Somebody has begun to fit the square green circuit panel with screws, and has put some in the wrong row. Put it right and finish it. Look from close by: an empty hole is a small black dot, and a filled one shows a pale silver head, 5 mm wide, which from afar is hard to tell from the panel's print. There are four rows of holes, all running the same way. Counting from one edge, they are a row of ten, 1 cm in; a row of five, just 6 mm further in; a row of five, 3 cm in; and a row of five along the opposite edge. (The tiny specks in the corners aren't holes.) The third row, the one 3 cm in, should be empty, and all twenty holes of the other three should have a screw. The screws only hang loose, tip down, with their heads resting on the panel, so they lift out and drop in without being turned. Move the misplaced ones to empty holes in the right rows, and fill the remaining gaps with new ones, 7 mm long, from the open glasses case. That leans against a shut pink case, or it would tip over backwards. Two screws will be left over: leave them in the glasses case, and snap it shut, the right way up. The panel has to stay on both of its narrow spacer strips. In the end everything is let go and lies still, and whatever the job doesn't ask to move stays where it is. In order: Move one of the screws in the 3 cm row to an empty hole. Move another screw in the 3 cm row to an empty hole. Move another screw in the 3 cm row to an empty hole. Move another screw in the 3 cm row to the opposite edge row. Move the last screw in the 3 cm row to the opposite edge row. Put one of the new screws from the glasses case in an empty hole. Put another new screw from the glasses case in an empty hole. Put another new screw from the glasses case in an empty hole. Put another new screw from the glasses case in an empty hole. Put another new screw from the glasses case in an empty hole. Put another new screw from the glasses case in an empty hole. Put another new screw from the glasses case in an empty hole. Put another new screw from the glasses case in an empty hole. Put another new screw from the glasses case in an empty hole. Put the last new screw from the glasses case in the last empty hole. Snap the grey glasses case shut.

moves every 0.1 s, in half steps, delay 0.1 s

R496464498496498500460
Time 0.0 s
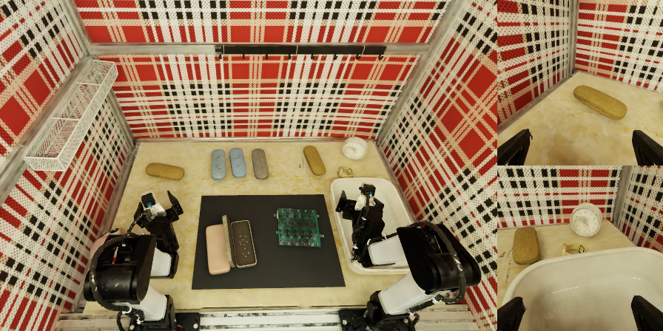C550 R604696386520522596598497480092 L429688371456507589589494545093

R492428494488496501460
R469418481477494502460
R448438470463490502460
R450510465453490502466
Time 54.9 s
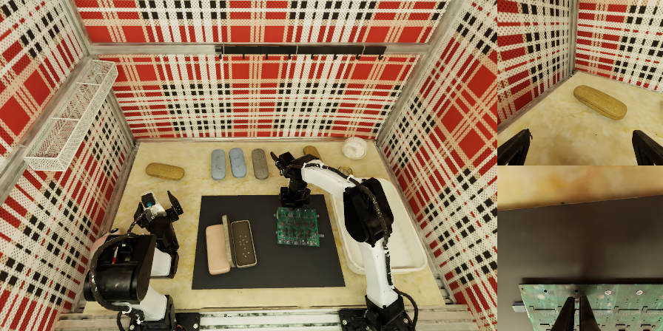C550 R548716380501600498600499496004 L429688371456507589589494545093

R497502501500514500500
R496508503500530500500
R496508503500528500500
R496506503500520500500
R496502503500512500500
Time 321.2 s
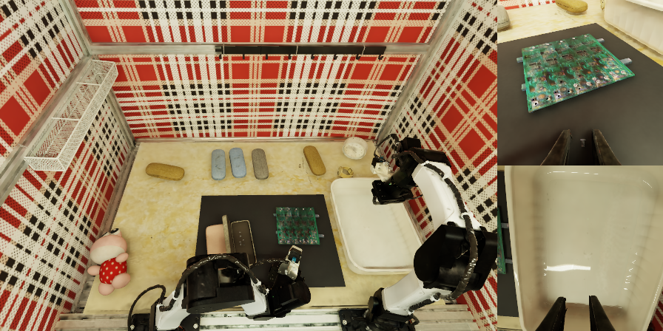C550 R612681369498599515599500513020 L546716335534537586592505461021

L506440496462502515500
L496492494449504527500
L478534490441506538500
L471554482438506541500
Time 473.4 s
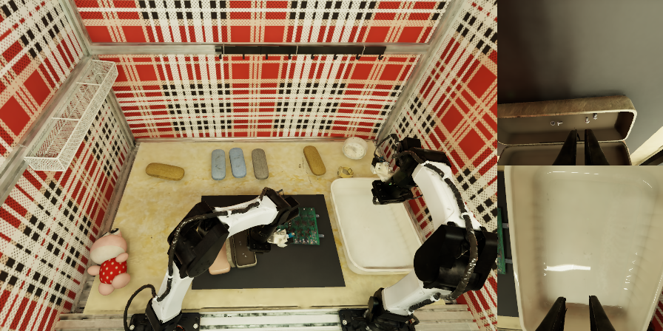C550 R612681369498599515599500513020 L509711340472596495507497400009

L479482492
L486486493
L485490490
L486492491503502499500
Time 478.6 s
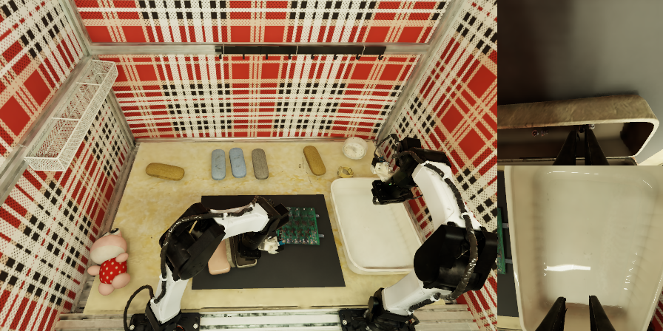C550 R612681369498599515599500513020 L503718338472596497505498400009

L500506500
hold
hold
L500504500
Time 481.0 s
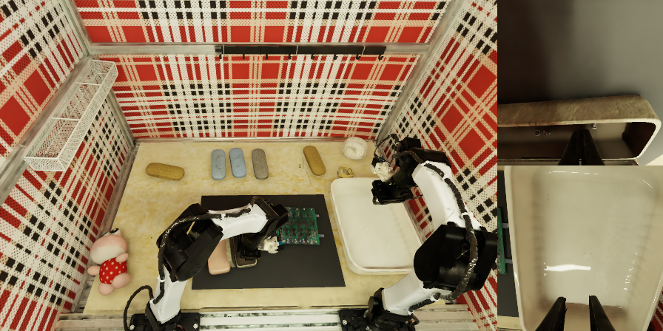C550 R612681369498599515599500513020 L503716338475597500505501400003

L547414505511500486500
L562426501507490490500
L568440493503480493500
L567464486496464498500
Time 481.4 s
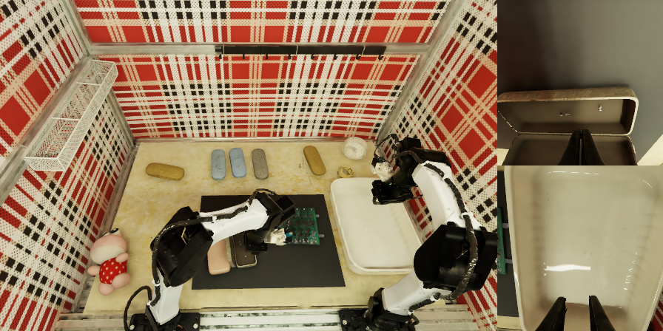C550 R612681369498599515599500513020 L511706341482598506505507400003

L564480478493452501500
L569482478491444500500
L572478475494440499500
L574476476495436497500
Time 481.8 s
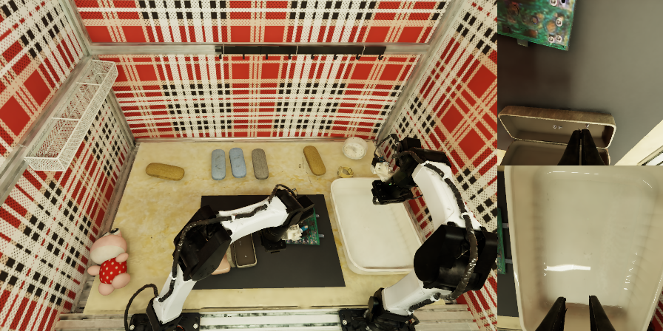C550 R612681369498599515599500513020 L525706340481598500527506404003

L573478473494436499500
L567478472492436498500
L562478472491436500500
L556484472490436502500
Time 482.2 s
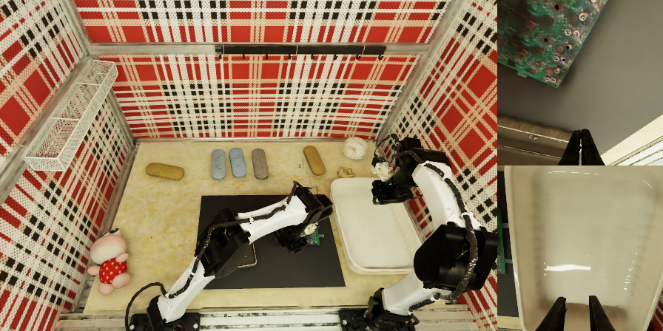C550 R612681369498599515599500513020 L538706339484599494552503415003

L552490472490436502500
L534510472490438502500
L519522474489444504500
L510518478492454503500
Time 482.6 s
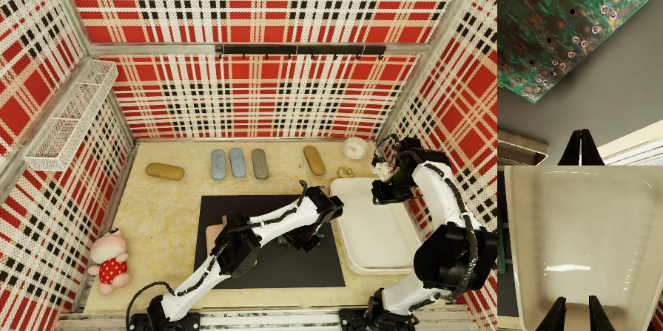C550 R612681369498599515599500513020 L545709338486598488571501430003

L509520486496468500500
L509520491499480497500
L509516495500488496500
L512508497501492494500
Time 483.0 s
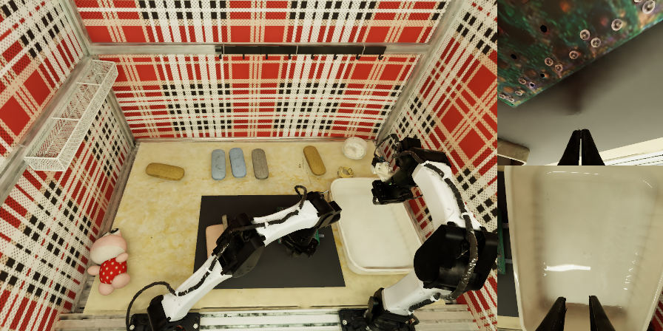C550 R612681369498599515599500513020 L545715336485597483580502440003

L515500501503494493500
L512500499503494495500
L510502498503494495500
L507502499502494496500
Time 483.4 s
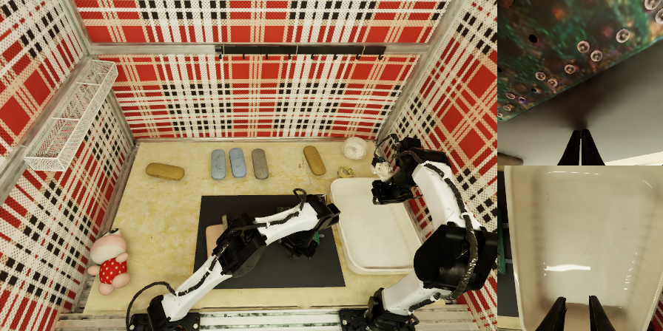C550 R612681369498599515599500513020 L545718336486597483581502441003

L509496500503496495500
L509492500503496495500
L509492500503496495500
L509492500502496496500
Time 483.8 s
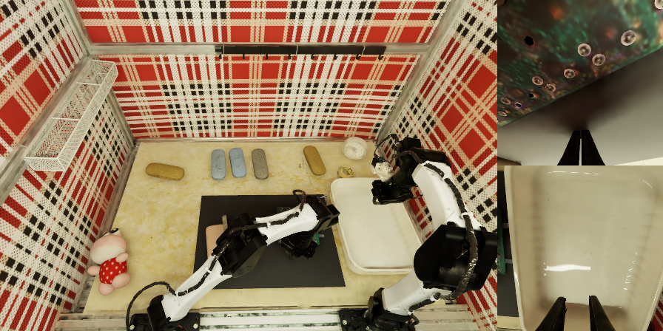C550 R612681369498599515599500513020 L545719336486597483581502441003

L509492500502496496500
L509492500502496496500
L509492500502496496500
L509492500502496496500
L509492500502496496500
L509492500502496496514
L509492500502496496510
L512492499501496494505
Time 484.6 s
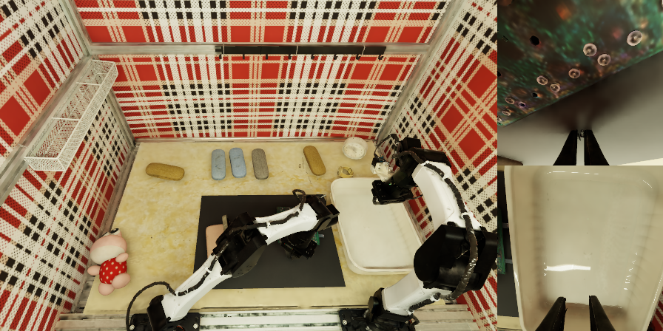C550 R612681369498599515599500513020 L544719336484597483581503442015

L516492494501496494500
L516492494501496494500
L515492496501498494500
L515492496501498494500
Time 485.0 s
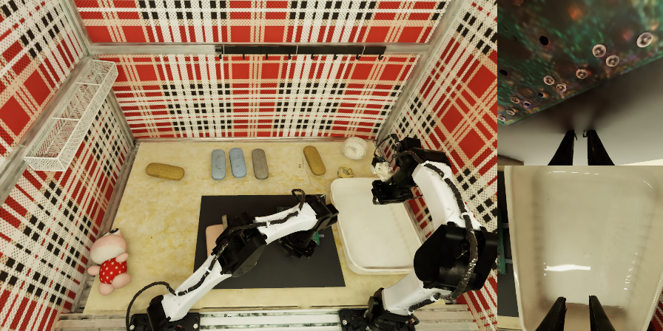C550 R612681369498599515599500513020 L544719336485597483582503443014

L515450496505498489506
L513408495511498487506
L512398494525498481500
L503388499539496474500
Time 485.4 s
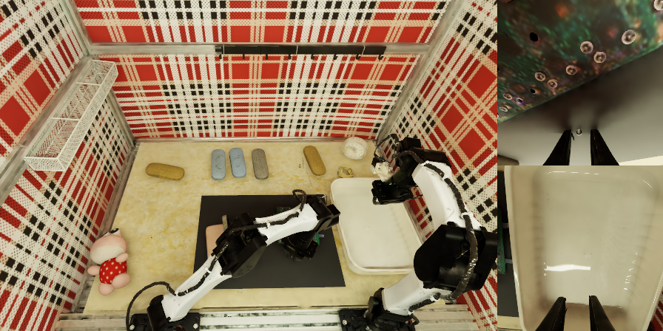C550 R612681369498599515599500513020 L546717335487598484582502443019

L492408503549492473500
L498434514554490471500
L504462524559488471500
L508474529559488471500
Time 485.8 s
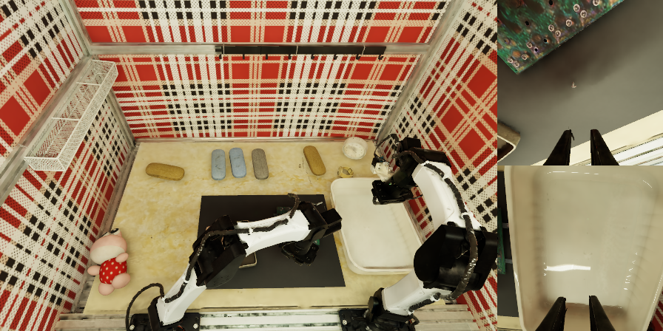C550 R612681369498599515599500513020 L544707330499600501583502444019

L509470531562488468500
L512460535564488464500
L514454536565486462500
L516450536565486462500
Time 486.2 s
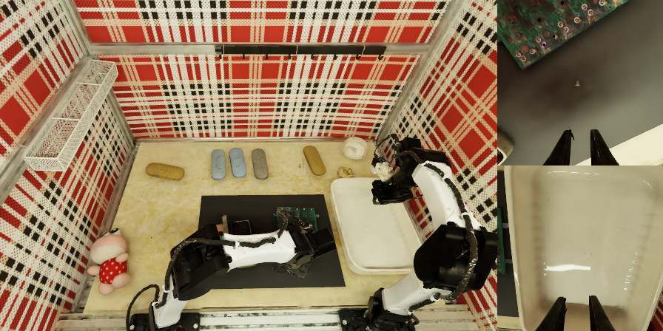C550 R612681369498599515599500513020 L542709328508597523584506447019

L516450536565484462500
L514450536565484462500
L512448535563482462500
L512444535564482460500
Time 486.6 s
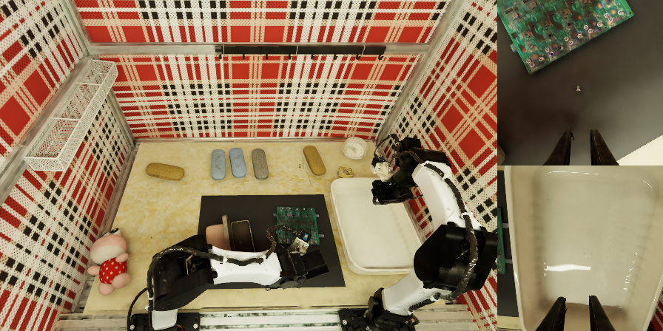C550 R612681369498599515599500513020 L542710326521585549586508450019

L510442534565482458500
L510438534565482458500
L510440534559482460500
L511440537553484464500
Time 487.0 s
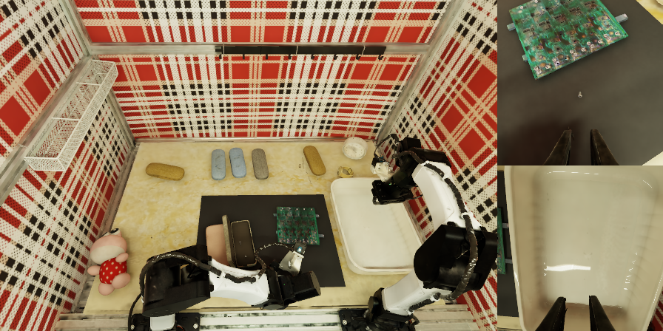C550 R612681369498599515599500513020 L542711326530567568589507454019

L513454542541486471500
L511472541529488481500
L509482537521490488500
L502492532516492494500
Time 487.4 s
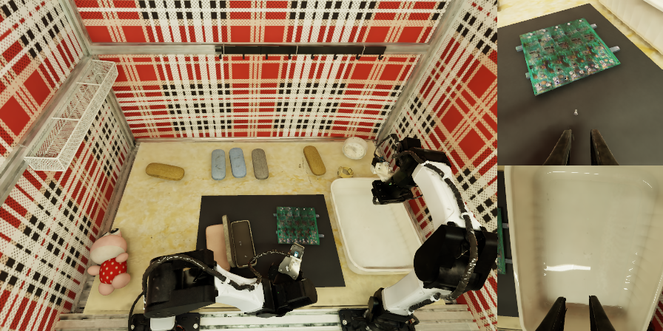C550 R612681369498599515599500513020 L544710328535555576590502457019

L497494530514492498500
L495496533512492499500
L491498531511492501500
L491500531511492501500
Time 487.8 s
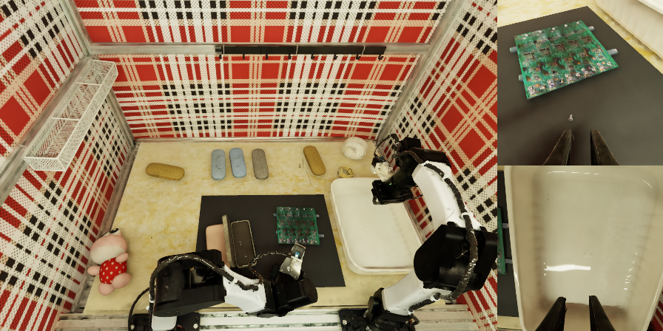C550 R612681369498599515599500513020 L546711330536553577590500457019

L493502528510492503500
L492500525510494503500
L491492522510494503500
L491486522511494501500
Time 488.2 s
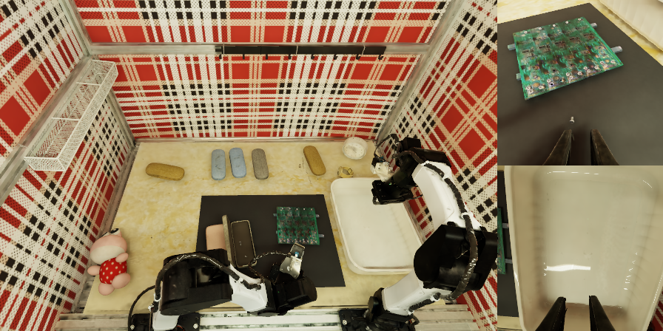C550 R612681369498599515599500513020 L546714331535553577591501458019

L491484522510494503500
L490486522510494503500
L488488521509492504500
L489488517508494502500
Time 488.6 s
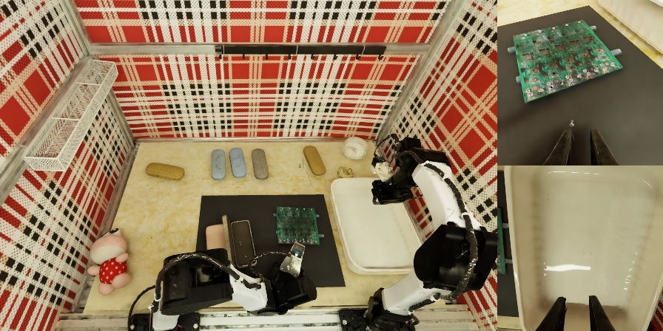C550 R612681369498599515599500513020 L546713332535552578591501458019

L492492512506494501500
L497494507
L498496504
hold
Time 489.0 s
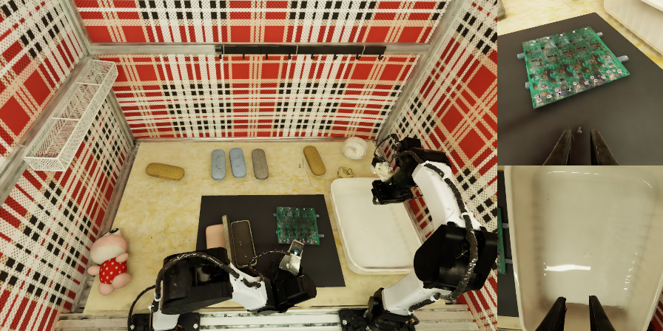C550 R612681369498599515599500513020 L545712334533549580592503460019

hold
hold
hold
L503512504498502499500
L504520506498504499500
